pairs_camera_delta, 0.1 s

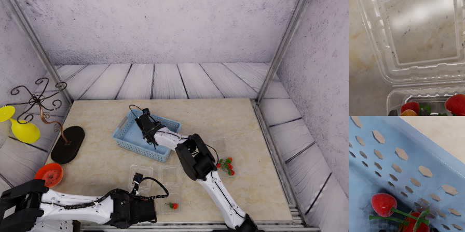R -111 63 1071, -4 -12 99, 95 -32 0, 34. L -173 324 803, -9 2 100, 94 33 8, 18. Camera 874, -1 -66 -75

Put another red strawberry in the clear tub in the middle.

R: position x=+4 y=-1 z=+8 rotation rx=+0.4 ry=+0.7 rz=+0.9 grip=+1 | L: position x=+15 y=+13 z=+21 rotation rx=-0.4 ry=+3.2 rz=-1.5 grip=-12
